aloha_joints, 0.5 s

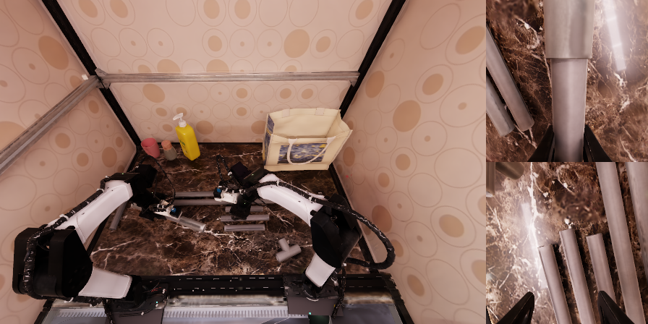R joints 43 99 76 -53 -15 -34, 259 -45 109, 0 34 -94, 96 -26 -10, 63. L joints -7 89 64 -64 12 105, 262 240 100, -1 -22 -98, -93 36 -7, 26. Camera -55 -51 795, 64 -4 -77, -6 -100 1
[-0.131, 1.557, 1.124, -1.122, 0.210, 1.837, 0.28, 0.751, 1.728, 1.321, -0.931, -0.264, -0.591, 0.66]

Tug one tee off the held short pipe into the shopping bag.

[-0.371, 1.346, 1.170, -1.204, 0.179, 1.362, 0.00, 0.714, 1.397, 0.994, -0.572, -0.640, -0.479, 0.70]
